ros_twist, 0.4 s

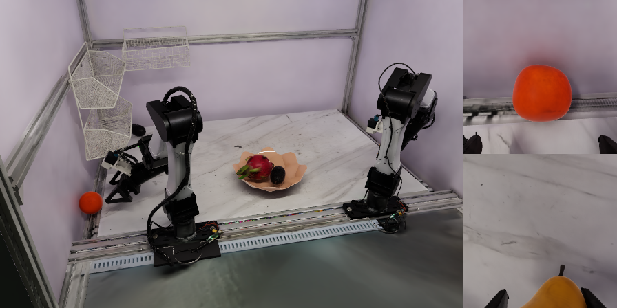R 184 -426 79, 32 28 -90, 65 -76 0, 58. L 192 516 54, 5 87 -49, 100 -6 -2, 92. Camera -787 325 742, 84 -17 -51, -20 -98 0

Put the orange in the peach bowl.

right_twist: {linear: {x: 0.024, y: 0.136, z: 0.026}, angular: {x: 0.14, y: -0.17, z: 0.24}}
right_gripper: {position: 0.052}
left_twist: {linear: {x: 0.000, y: 0.059, z: -0.037}, angular: {x: 0.00, y: 0.00, z: 0.01}}
left_gripper: {position: 0.093}
